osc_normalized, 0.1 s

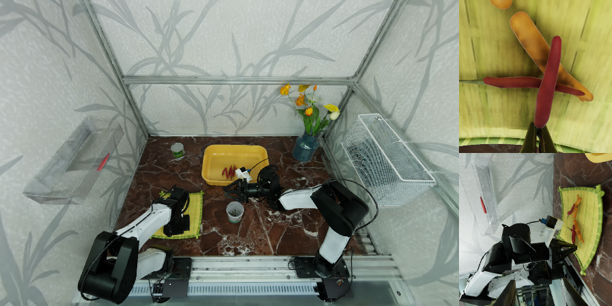R 251 66 166, 0 99 -13, -3 -13 -99, 43. L 140 267 21, 0 0 -100, 14 -99 0, 3. Camera -128 59 868, 64 -1 -76, 0 -100 0

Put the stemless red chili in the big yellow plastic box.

[0.000, 0.000, 0.000, 0.000, 0.000, 0.000, 0.07, -0.007, 0.002, 0.039, 0.001, 0.006, 0.000, 1.00]
